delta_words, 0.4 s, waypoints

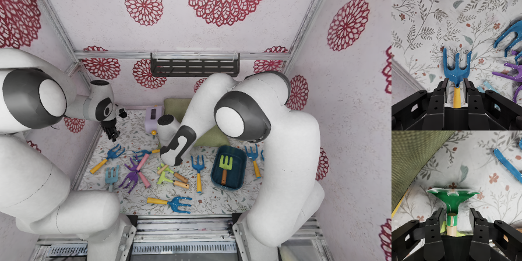R -117 836 468, 0 100 -1, 76 0 -65, 40. L -447 740 546, -17 97 -15, 82 5 -56, 23. Camera 868, 1 78 63, 100 -1 0

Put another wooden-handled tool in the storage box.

R left 10 down 9 away 4 cw 1 close 40 L tipaway 0 open 1
